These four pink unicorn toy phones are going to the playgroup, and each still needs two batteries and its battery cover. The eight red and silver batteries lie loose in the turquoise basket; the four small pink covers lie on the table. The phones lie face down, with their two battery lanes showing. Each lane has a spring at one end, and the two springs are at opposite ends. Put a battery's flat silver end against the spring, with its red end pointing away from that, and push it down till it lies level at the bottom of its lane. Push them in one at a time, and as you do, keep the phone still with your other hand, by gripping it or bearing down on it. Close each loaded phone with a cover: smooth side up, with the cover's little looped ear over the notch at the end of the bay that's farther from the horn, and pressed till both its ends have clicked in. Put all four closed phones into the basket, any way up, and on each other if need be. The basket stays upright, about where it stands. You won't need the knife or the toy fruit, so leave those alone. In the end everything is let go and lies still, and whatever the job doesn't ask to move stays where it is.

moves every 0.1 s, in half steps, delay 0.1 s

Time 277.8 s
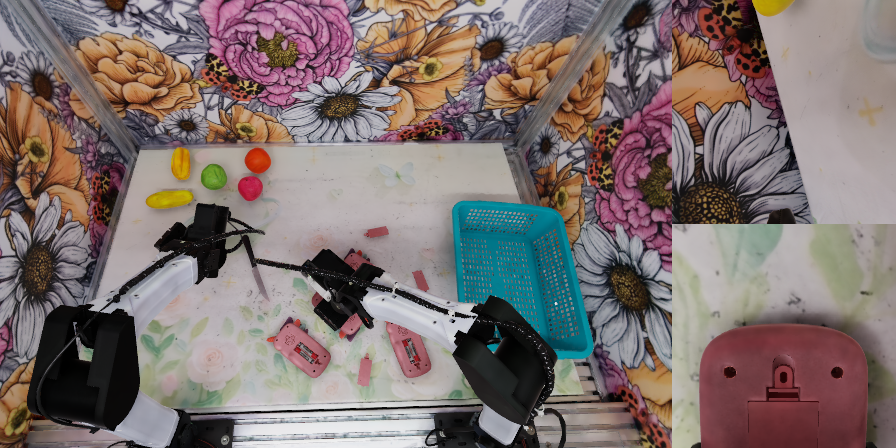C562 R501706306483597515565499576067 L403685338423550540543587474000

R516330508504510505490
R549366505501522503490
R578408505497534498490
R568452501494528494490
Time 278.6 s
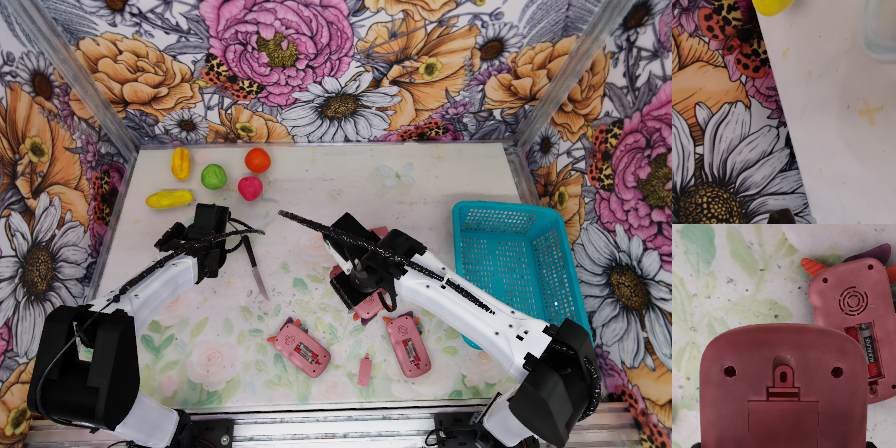C562 R512680311487597519581500559067 L403685338423550540543587474000

R596476516500548500490
R592482512498548499490
R591484510498548499490
R591482513497548501490
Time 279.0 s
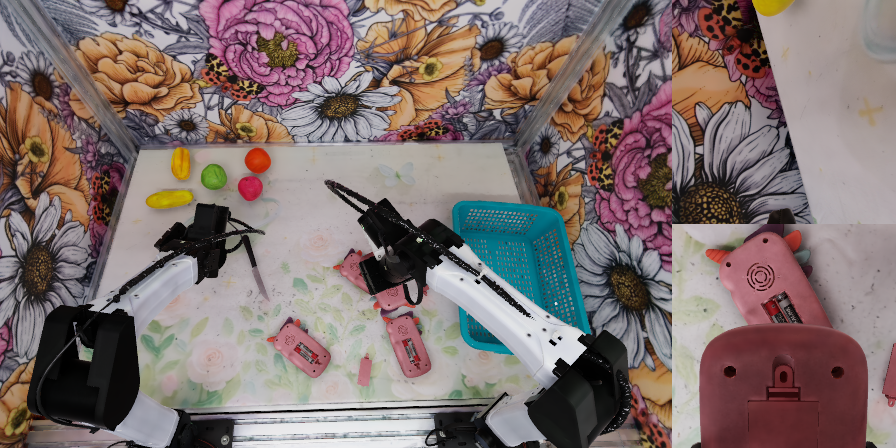C562 R528677315493598521594500533067 L403685338423550540543587474000

R594482513498548499490
R592482512498548499490
R591484510498546499490
R591484510498546499490
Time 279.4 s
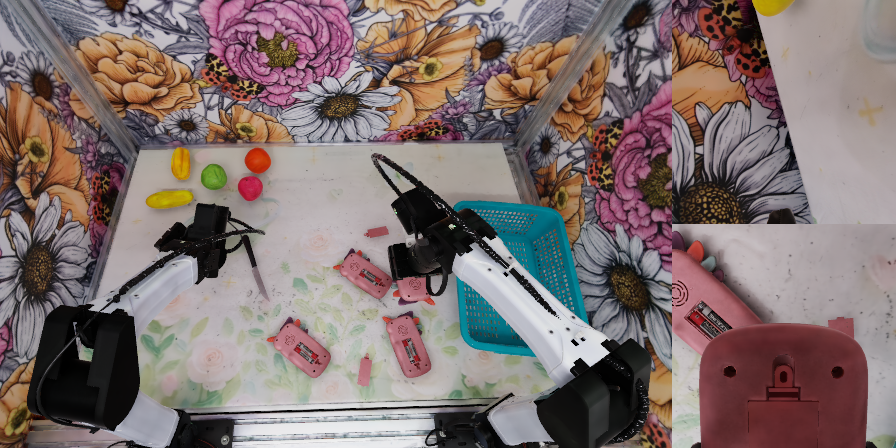C562 R543676319498598520600500508067 L403685338423550540543587474000

R591484510498546499490
R591482510499546497490
R588480511501546498490
R588476514504546498490
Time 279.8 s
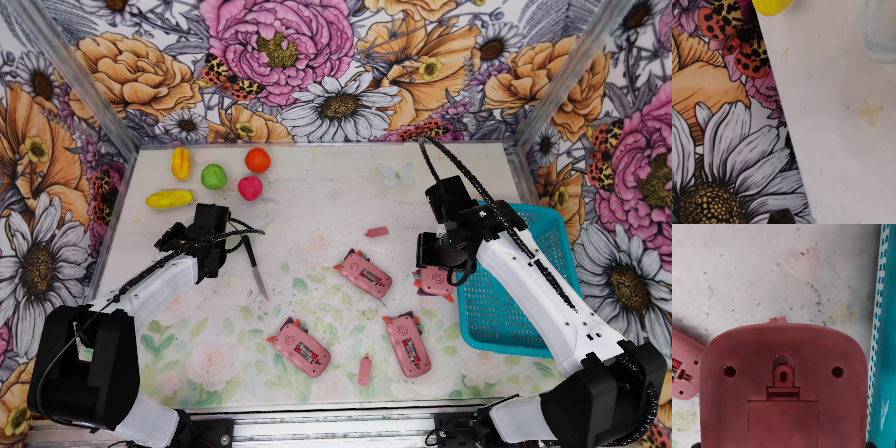C562 R555676321503598518599499485067 L403685338423550540543587474000

R585472519506546499490
R586470522507546497490
R585470526507546497490
R586476524502546497490
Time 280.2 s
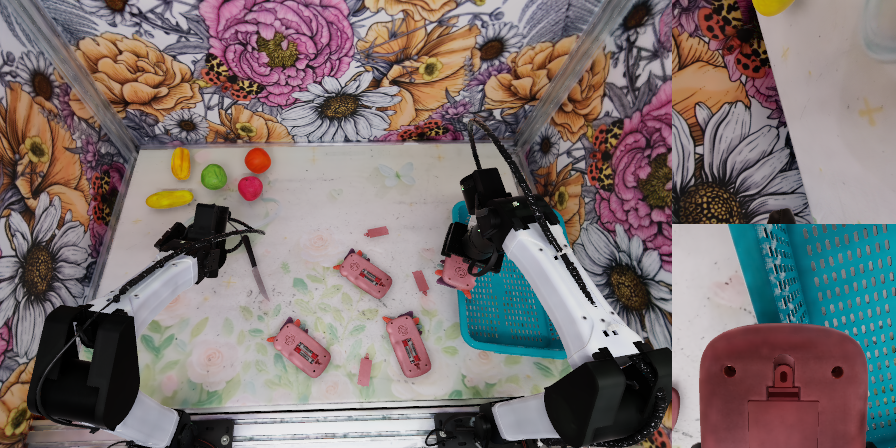C562 R570674324508598517592499461067 L403685338423550540543587474000

R586482524499546497490
R588486523499546497490
R587486520499546497490
R587486520500546496490
